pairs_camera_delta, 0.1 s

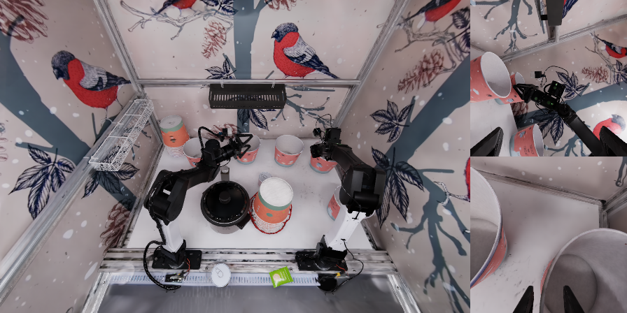R 451 -35 974, 8 -3 100, 97 -21 -8, 27. L 63 -67 799, 88 -43 21, 2 -41 -91, 90. Camera 849, 0 -66 -75

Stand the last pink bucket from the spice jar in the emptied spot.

R: position x=-2 y=-8 z=-25 rotation rx=-0.1 ry=-0.2 rz=+0.1 grip=+1 | L: rotation rx=+0.0 ry=-0.1 rz=+0.0 grip=+1
